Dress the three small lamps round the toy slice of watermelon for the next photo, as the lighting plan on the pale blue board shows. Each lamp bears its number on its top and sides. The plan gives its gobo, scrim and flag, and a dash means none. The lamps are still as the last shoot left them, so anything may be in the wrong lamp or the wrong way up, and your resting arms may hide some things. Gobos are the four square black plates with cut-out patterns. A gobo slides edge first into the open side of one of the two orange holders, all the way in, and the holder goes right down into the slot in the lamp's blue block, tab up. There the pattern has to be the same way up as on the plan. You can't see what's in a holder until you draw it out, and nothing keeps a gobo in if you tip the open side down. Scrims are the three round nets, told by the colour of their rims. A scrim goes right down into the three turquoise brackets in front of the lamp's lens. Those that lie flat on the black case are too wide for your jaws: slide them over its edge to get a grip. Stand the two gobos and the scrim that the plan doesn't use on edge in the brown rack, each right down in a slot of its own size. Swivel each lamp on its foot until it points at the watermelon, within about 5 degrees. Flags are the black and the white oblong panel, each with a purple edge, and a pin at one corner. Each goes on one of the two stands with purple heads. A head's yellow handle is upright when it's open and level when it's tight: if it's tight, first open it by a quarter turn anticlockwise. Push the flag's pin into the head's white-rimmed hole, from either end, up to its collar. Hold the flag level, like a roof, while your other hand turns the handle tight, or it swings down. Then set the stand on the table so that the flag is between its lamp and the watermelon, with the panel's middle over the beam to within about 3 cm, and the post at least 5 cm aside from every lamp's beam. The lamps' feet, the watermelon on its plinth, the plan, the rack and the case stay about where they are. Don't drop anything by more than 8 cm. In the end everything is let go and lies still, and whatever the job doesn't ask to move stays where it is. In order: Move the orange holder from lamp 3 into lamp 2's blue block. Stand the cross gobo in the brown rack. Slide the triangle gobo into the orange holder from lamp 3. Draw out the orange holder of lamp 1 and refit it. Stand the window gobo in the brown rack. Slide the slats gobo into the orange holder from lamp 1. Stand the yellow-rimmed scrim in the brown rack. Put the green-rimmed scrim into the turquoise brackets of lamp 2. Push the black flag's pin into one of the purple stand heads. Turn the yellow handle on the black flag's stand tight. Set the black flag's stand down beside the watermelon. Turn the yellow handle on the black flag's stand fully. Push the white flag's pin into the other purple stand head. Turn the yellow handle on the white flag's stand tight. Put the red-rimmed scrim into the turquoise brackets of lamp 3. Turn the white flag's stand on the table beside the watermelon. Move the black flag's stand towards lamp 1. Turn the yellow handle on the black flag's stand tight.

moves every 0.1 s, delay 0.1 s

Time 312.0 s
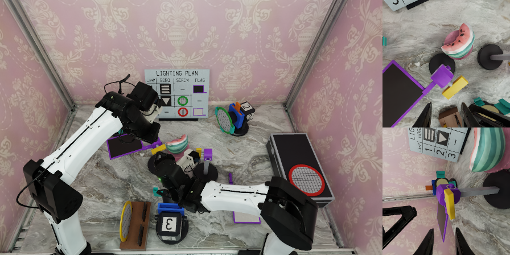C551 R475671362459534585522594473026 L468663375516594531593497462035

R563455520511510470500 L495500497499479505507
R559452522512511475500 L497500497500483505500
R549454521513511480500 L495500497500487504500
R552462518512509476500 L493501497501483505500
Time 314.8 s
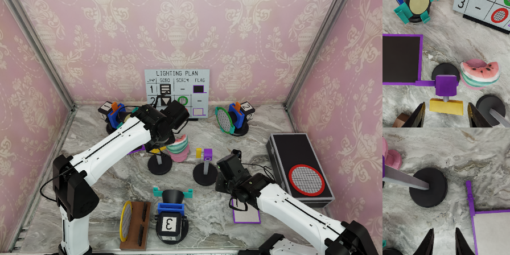C551 R534695349487585551597521490026 L471669376479587545591501541052

R534510515509494480500
R531502517510496481500
R530499518511496482500
R529498519511497483500
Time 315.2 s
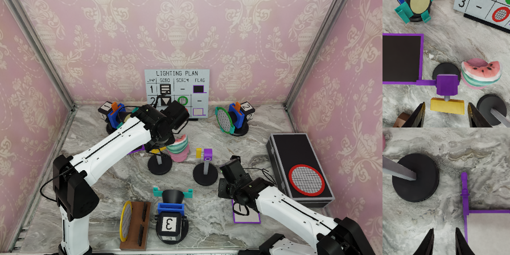C551 R536703347488587547599516496026 L471669376479587545591501541052

R530499518511498483500
R530498518510499483500
R530496518511499483500 L501498501
R530496519511499483500 L501498501
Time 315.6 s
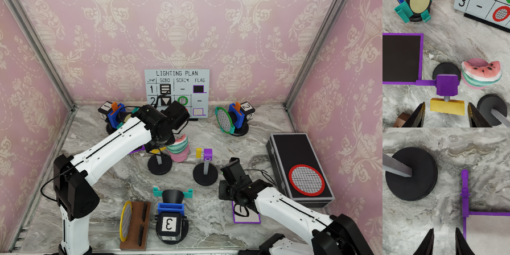C551 R537706347487588546599515498026 L471669376479587545591502540052

R530497518511499483500 L501498501
R530496518511500483500
R529492518511500483500
R528489519511500484500
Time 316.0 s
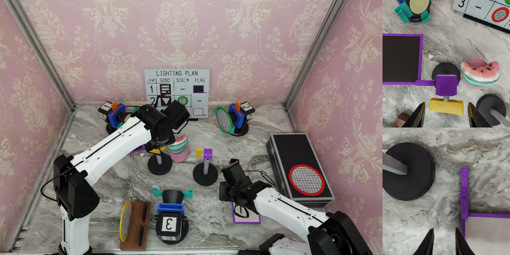C551 R537709347487588545599514499026 L471669376479587545591501541052

R529488519511500484500
R529488519511501484500
R529488519511501483500
R526489517511500484500
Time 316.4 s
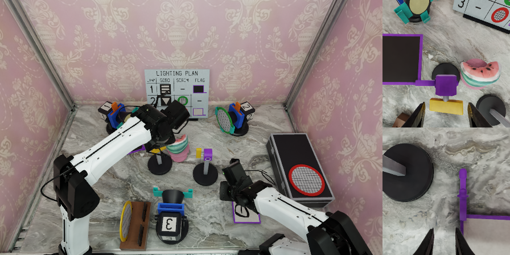C551 R538709347488588546599514499026 L471669376479587545591501541052

R522489514510500485500
R519490512509500487500
R516492509507501489500
R513495506505501491500
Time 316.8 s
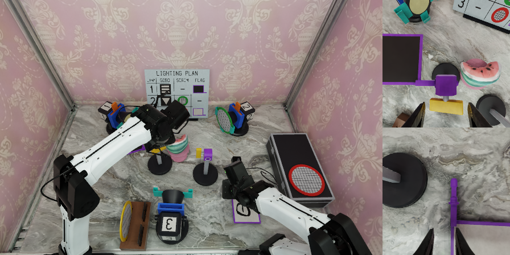C551 R541707350493586551600507501026 L471669376479587545591501541052

R510497504503502494500
R507498503502502496500
R504499502
hold
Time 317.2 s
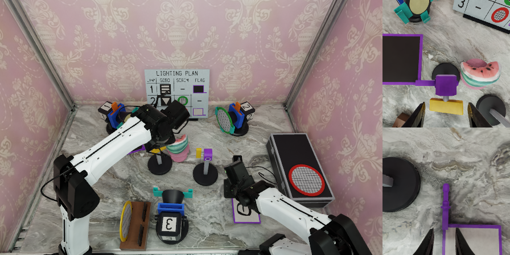C551 R544706351499584554600500501026 L471669376479587545591501541052

hold
hold
hold
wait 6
L501505497500501499490
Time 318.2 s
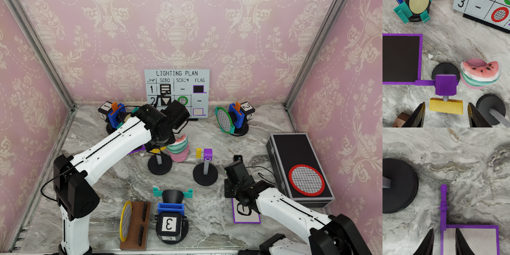C551 R544706351500584554600500500026 L471669376479587545591501540052

L502510495500501499490
L501510495500501500494
L502507495501501499495
L503502497503501498495
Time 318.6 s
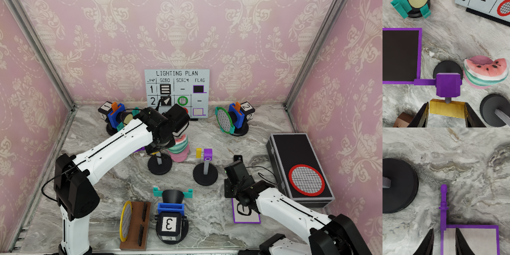C551 R544706351500584554600500500026 L471673375478588543592503540042

L502501497503501498500
L501500498503500497500
L501501497502500498500
L501501497
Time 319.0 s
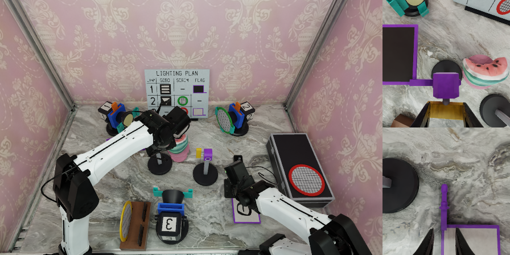C551 R544706351500584554600500500026 L471675375479587544592502540039

L500504497
L500506497
L500504497
L500504497
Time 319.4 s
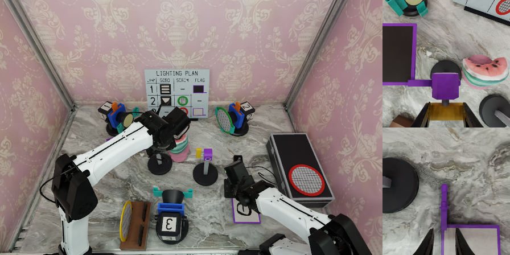C551 R544706351500584554600500500026 L472675375479587544592501540039

L500504497
L500504497
L500504497
L500504497
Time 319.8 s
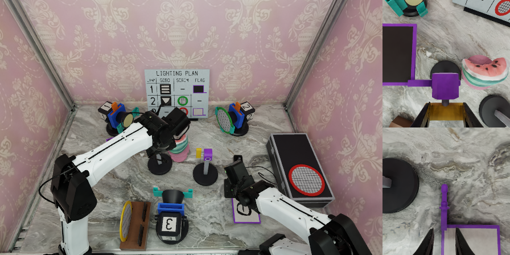C551 R544706351500584554600500500026 L472675375480587545592501540039

L500504497
L500504497
L500504497
L500504497
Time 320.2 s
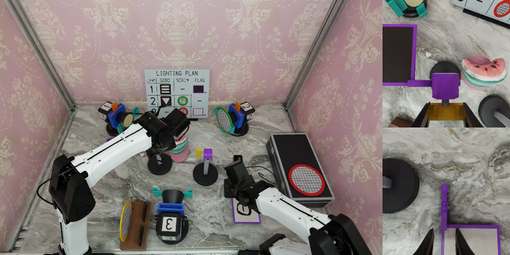C551 R544706351500584554600500500026 L472675375480586546592500540039

L500504497
L500504497
L500504497
L500504497
L500504497
L498497499498500501509
L497489501498500501509
L494492507498500501512
L493495514500500501508
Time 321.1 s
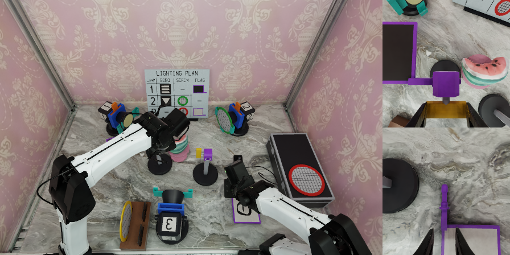C551 R544706351500584554600500500026 L472675375480587545592500540048

L493497518
L492497520502500502500
L492497520503500502500
L492499520504500503500
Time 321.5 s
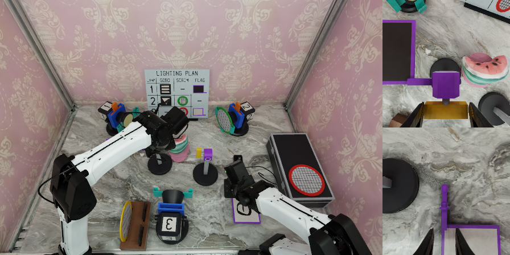C551 R544706351500584554600500500026 L472675375482589542592500539054

L492502520504500503500
L492504522504500503500
L491507523504499503500
L491508523504499503500
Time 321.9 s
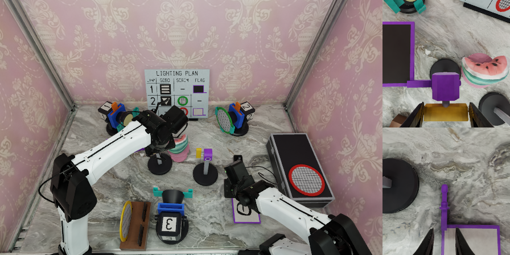C551 R544706351500584554600500500026 L471676376482589542592500539055

L492506521504499503500
L494503517504500503500
L495499514504500503460
L495498512504500503460
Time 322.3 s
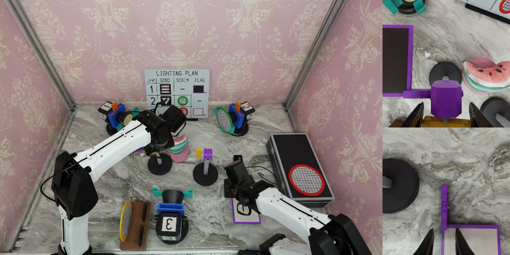C551 R544706351500584554600500500026 L470678378482589542592500540055

L495498512504500503460
L495497512504500503460
L496497512504500503460
L496497512504500503490
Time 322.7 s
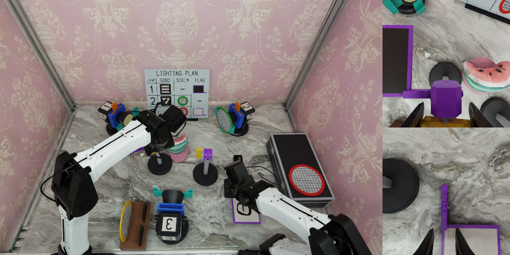C551 R544706351500584554600500500026 L470678378482589542592500539055

L496498512504500503490
L496498512504500502490
L496498511504499502490
L497498511504498501490
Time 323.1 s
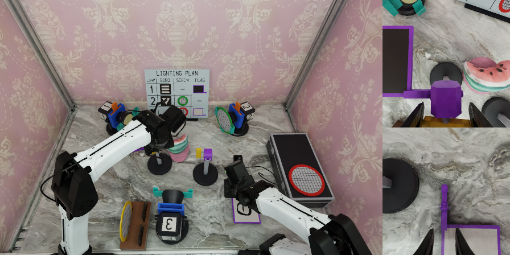C551 R544706351500584554600500500026 L470678378481589542593502538055

L497498511505498501490
L497498511505498501490
L497498511505497501490
L497498511505497500490
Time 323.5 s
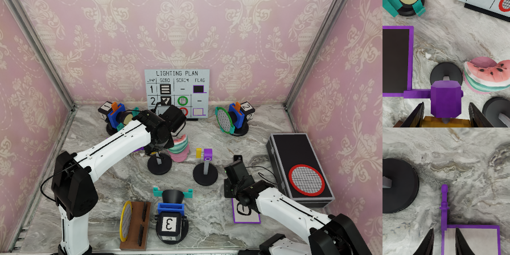C551 R544706351500584554600500500026 L470678378481589542593502537054

L497498511505497500490
L494499505502497501460
L495499505502497501460
L495499505502497501460
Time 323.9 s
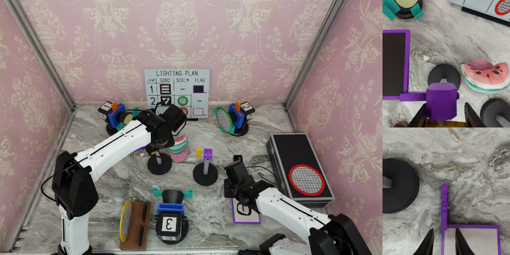C551 R544706351500584554600500500026 L471678380482588544593501537044

L495499505502497501490
L495499505502497501490
L494499505502497501490
L494499505502497501490
L495499505502497501490
L495499505502497501490
L495499505502497501490
L498500502501499500490
L502500499500501500490
L502500499500501500519
L502500499500501500519
L502500499500500500518
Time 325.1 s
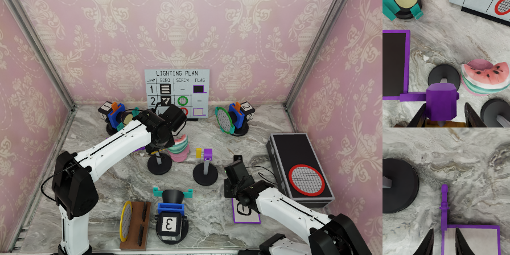C551 R544706351500584554600500500026 L471678380482588544593501536053

L501498495
L502496494
L502496494
L501489493
L501483492500499500500
L499477491501498500500
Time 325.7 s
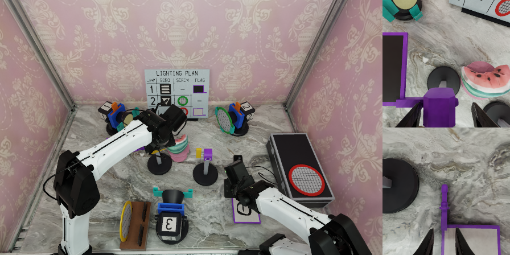C551 R544706351500584554600500500026 L470679381481588544593502537062

L499471492502497500500
L500478491502497500500
L500484492
L499490493
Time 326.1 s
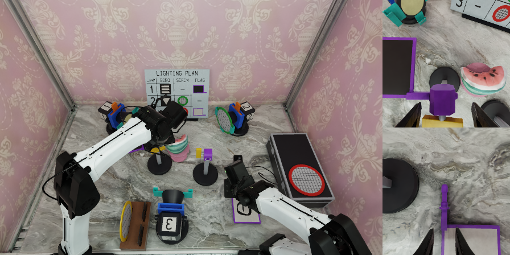C551 R544706351500584554600500500026 L470674381480587546592502538062

L499491494
L500491495
L501491495
L501491496
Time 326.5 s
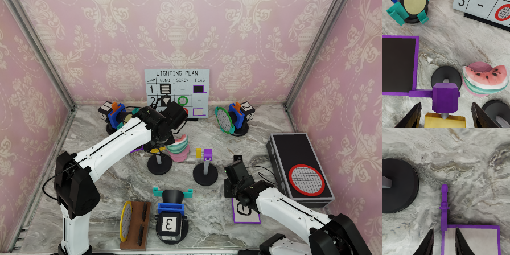C551 R544706351500584554600500500026 L470674380478587545592503539062

L501492497
L500493499
L500494499
L500494500
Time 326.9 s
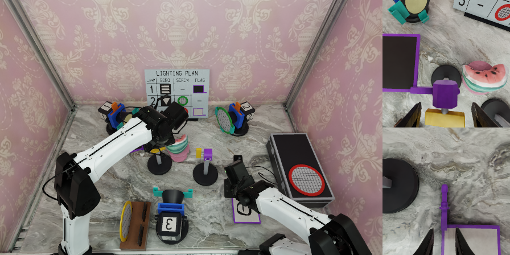C551 R544706351500584554600500500026 L470673379479587545592502539062

L500496500
L500496500
L500496500
L500496500
L500497500
hold
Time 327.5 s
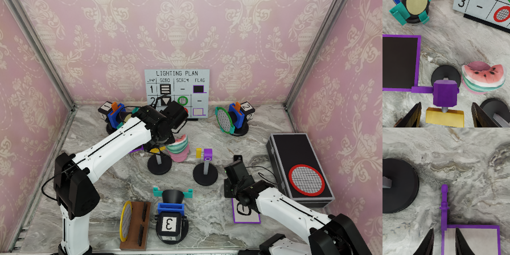C551 R544706351500584554600500500026 L470672379479587545592502540062

hold
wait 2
L497504504499501500495
L495507508500501499495
L495508509
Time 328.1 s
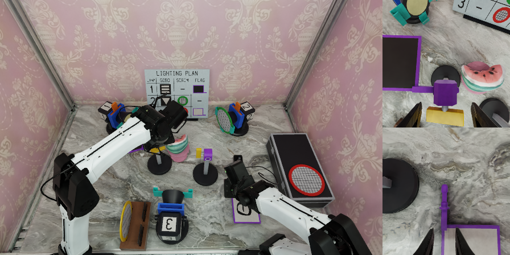C551 R544706351500584554600500500026 L470671379479587546592501539059

L495511508499502499500
L496513507499503500500
L497514506499503500500
L499511504499503499500
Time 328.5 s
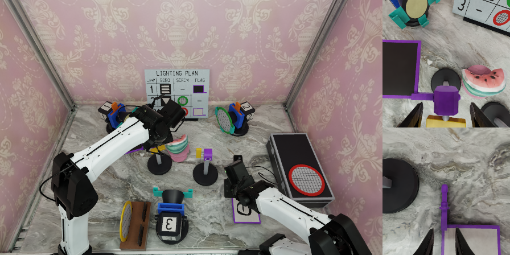C551 R544706351500584554600500500026 L469673381479586547592501539058

L500511503499502499500
L500512502
L500513502
L500511501
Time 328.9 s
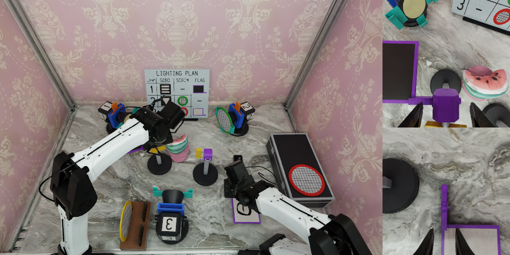C551 R544706351500584554600500500026 L468675382480586547593501538058

L500508501
L499508501
L499508500498501499500
L499508500497501499500
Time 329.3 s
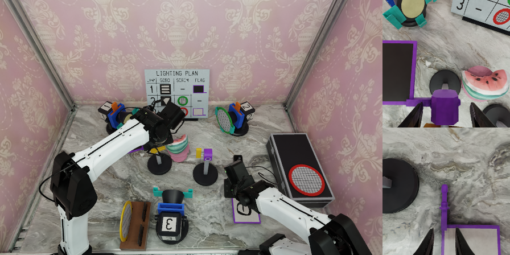C551 R544706351500584554600500500026 L469676382480586548593501538058

L500506500
L501504500
L502503499
L502503499
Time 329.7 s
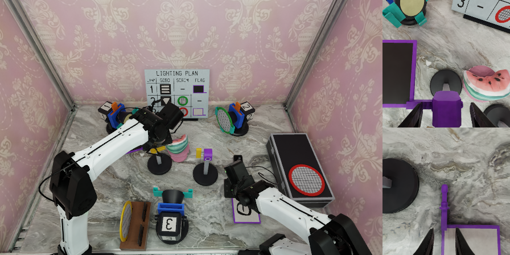C551 R544706351500584554600500500026 L468677382481586546593500537058

L501502499
L500502500
hold
L500502500
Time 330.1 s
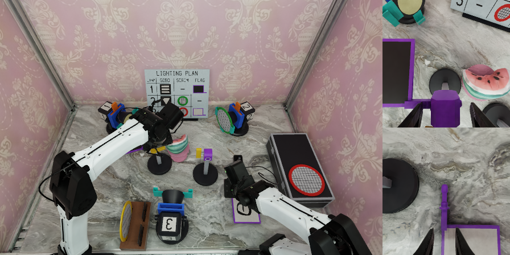C551 R544706351500584554600500500026 L469677382482587546593500537058

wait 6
L499502500500500501460
L499501500500500501460
L499502500500500501462
L500502500500500500468
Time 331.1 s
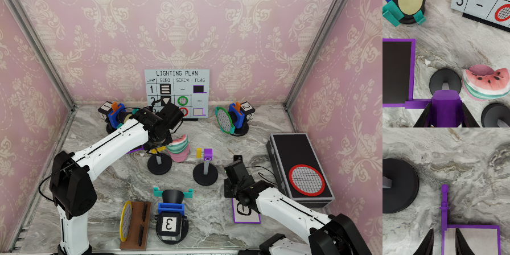C551 R544706351500584554600500500026 L468677382482587546593500537033

L500502500500500500468
L500502500500500500467
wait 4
L499495500
L498489499
L494479497
L489470495
L484461492
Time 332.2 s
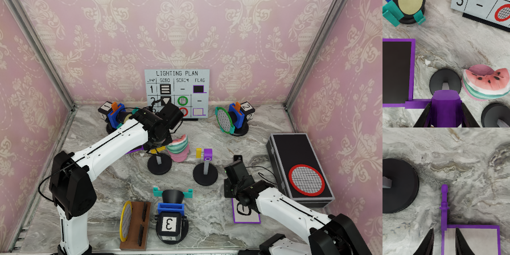C551 R544706352500584554600500500026 L468677382482587545593500537034

L478452490
L477449492504506501490
L477446495506511500490
L479447497508517499490
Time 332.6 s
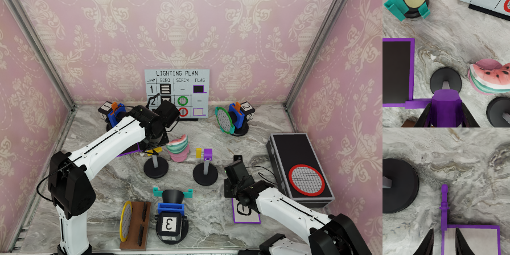C551 R544706352500584554600500500026 L465676379482590539594504535033

L482448499510521498490
L488449503512523497490
L494449509514525495490
L499451513516525493490
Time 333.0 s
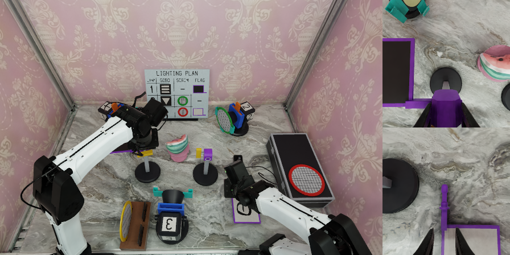C551 R544706352500584554600500500026 L459675375487593535598508517033

L501450515517526492490
L502449515517526492490
L503449515517527492490
L504449515517527491490
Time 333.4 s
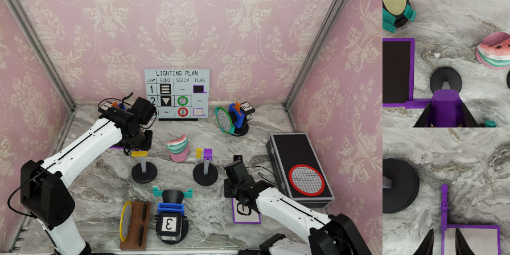C551 R544706352500584554600500500026 L456675376497594535600505494033

L504449514517527491490
L505449513517527491490
L506449512517528491490
L507449512517528490490
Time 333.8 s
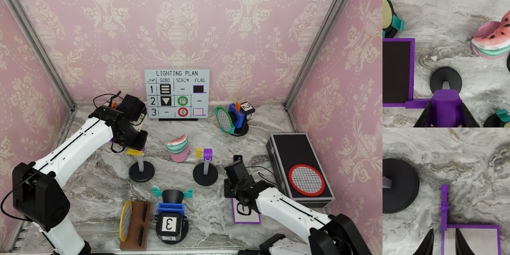C551 R544706352500584554600500500026 L454675376508594533596502471033

L508449511517529490490
L508449511517529490490
L508449510516529490490
L509449510516529490490
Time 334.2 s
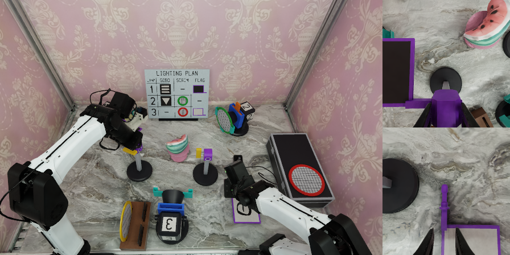C551 R544706352500584554600500500026 L452675377518594529586499450033

L509448512516529490490
L511448513516529489490
L512450516516529489490
L513454515515529488490
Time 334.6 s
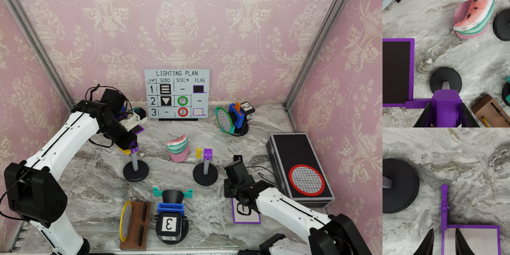C551 R544706352500584554600500500026 L449674376526594523572497431033

L513455513514529488490
L512456510513529488490
L512456508513530488490
L512456506512530488490
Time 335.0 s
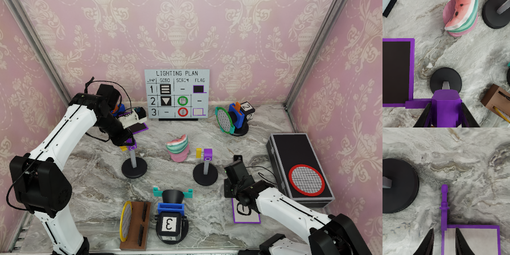C551 R544706352500584554600500500026 L447673378533593516554495416033

L513456504512529487490
L513457502511527487490
L514458500510524487490
L515459498509518487490
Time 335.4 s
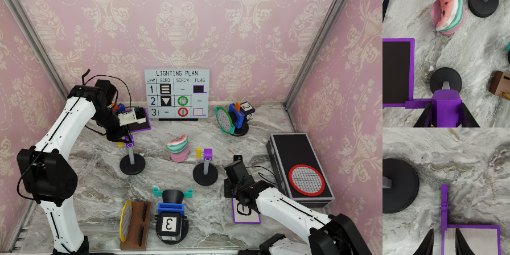C551 R544706352500584554600500500026 L445672380536593508532496405033

L516460497508512486490
L517461496508507486490
L517460497507504486490
L517461498508503486490
